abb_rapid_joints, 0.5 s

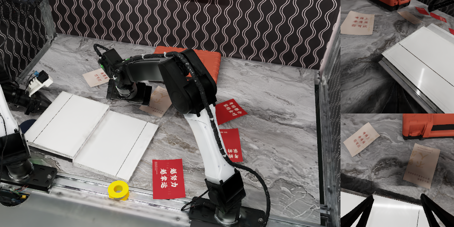R joints 56 119 89 -34 22 46, 329 67 87, 54 13 -83, 10 -99 -9, 93. L joints 37 115 53 -44 54 95, 284 346 24, 35 -75 -56, -82 -54 20, 0. Camera -569 -286 938, 70 17 -70, 23 -97 0
T_ROB_R: MoveAbsJ [56.1,119.1,89.2,-34.0,22.0,46.3], vmax, fine, tool0;
T_ROB_R: g_MoveTo 92.6;
T_ROB_L: MoveAbsJ [36.5,114.8,53.4,-44.5,54.0,95.1], vmax, fine, tool0;
T_ROB_L: g_MoveTo 0.0;

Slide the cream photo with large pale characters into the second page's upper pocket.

T_ROB_R: MoveAbsJ [51.6,123.0,91.2,-41.8,24.6,61.2], vmax, fine, tool0;
T_ROB_R: g_MoveTo 93.6;
